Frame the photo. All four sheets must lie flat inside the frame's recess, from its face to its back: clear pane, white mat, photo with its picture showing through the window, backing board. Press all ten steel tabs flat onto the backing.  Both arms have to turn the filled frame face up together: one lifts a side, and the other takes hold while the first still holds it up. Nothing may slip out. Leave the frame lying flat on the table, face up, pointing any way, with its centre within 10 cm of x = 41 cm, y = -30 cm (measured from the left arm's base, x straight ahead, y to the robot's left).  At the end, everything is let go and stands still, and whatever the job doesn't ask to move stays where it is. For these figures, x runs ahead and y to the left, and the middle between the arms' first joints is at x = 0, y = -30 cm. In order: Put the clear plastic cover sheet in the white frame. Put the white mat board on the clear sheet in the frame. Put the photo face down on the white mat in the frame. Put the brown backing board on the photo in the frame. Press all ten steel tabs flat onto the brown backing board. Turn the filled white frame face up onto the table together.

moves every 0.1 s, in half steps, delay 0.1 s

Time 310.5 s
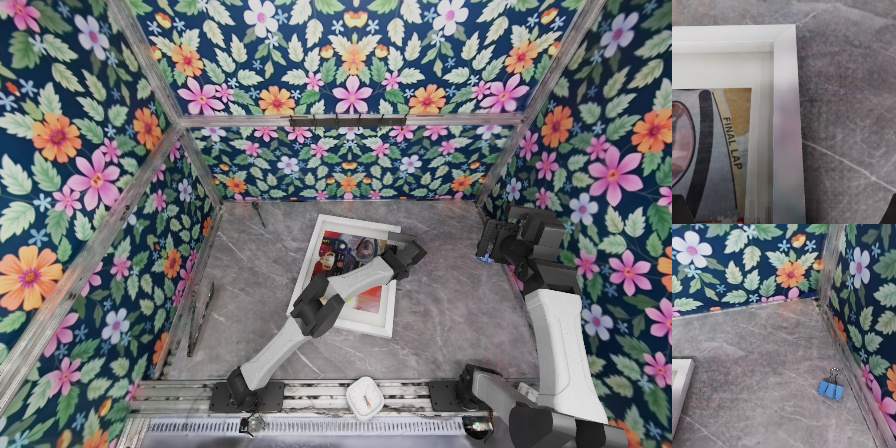C552 R606655352517554582598501480073 L550721376517571569597500476045

hold
hold
hold
L500474492
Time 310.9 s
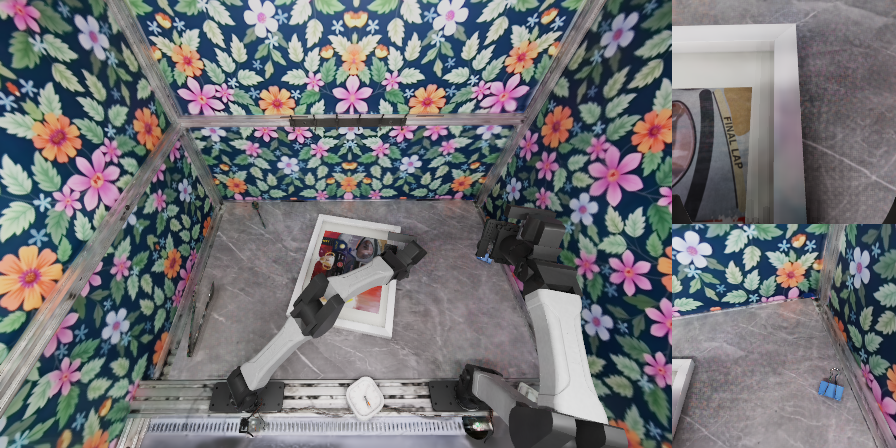C552 R606655352517554582598501480073 L550721376517571568597500476045

L497450483
L498426479
L503400476505500495500
L478386506508498491505
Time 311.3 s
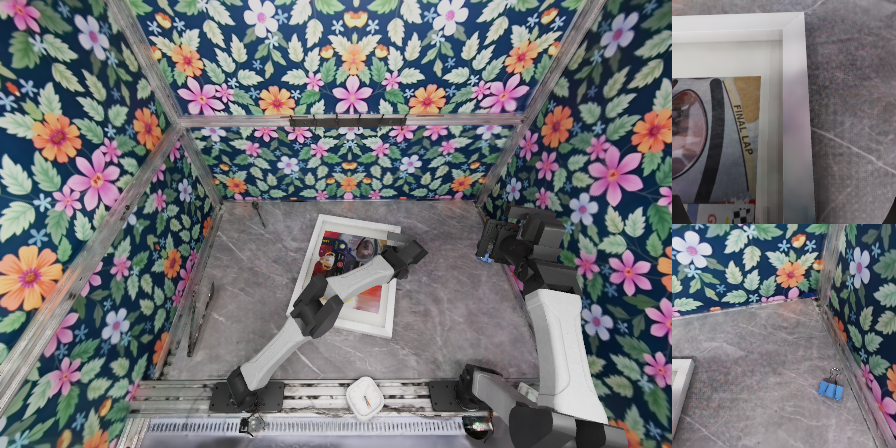C552 R606655352517554582598501480073 L548719373513574566597503477045

L448386534508494489506
L409396553506492493506
L370418565498492500500
L348438564495492503500
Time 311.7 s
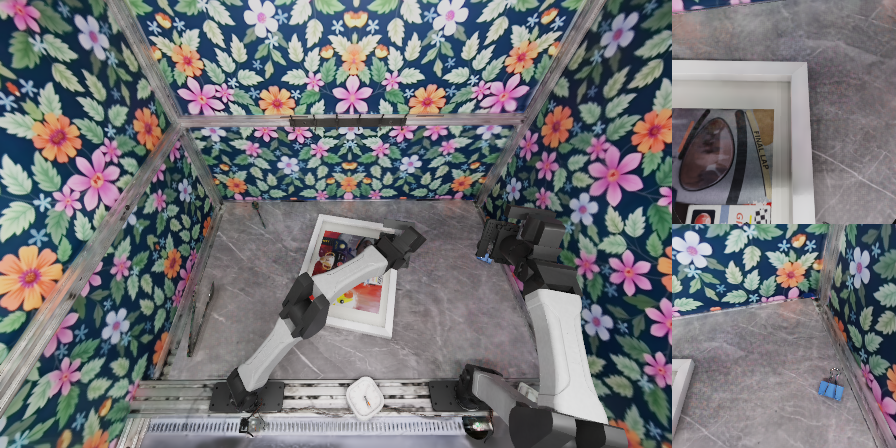C552 R606655352517554582598501480073 L543700376517570569598497479052

L347450550495496505500
L353452531495500505500
L361448520495502503500
L361446512498502502507
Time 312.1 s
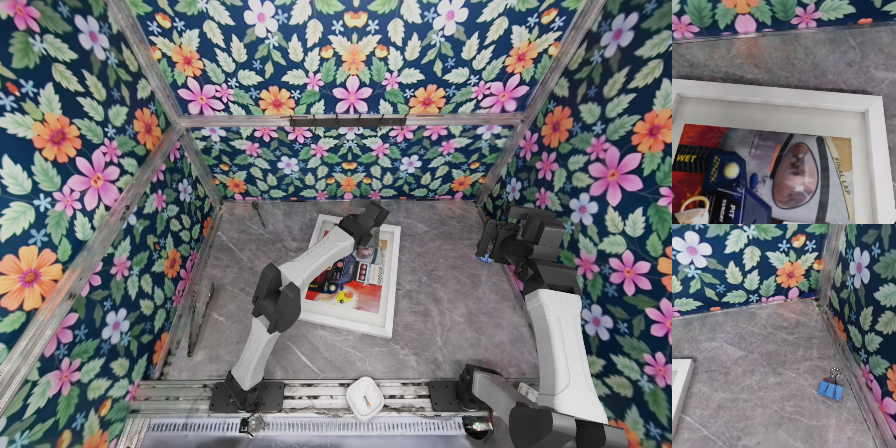C552 R606655352517554582598501480073 L517690386512572569599497486052

L356448507498500502507
L352454496499500504505
L351460488499500504500
L352468475
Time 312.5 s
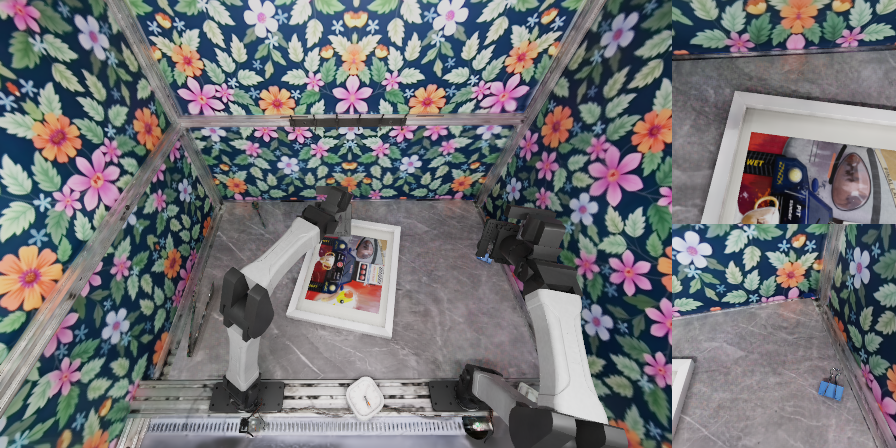C552 R606655352517554582598501480073 L494679388509571570599496490061

L354472468500502502500
L356476456500502502506
L358480448502500502506
L364486437503502505505
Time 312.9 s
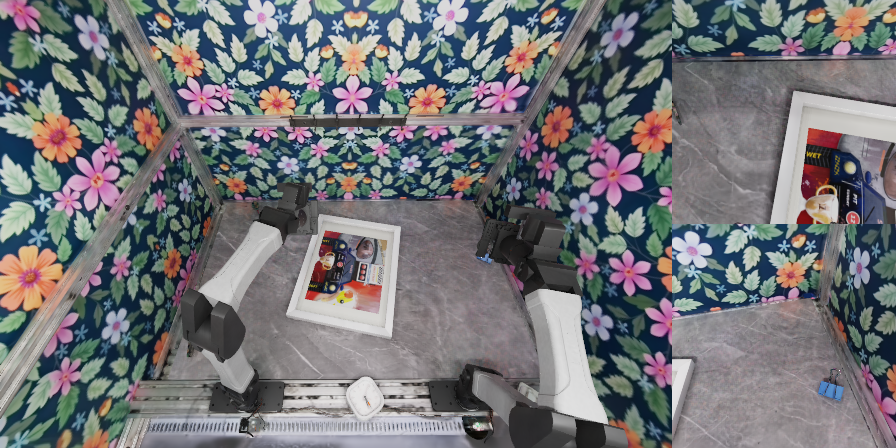C552 R606655352517554582598501480073 L469671383506570571600496495066

L368492430503502505500
L374502419503502507500
L379508412503502507500
L410516424503504507506
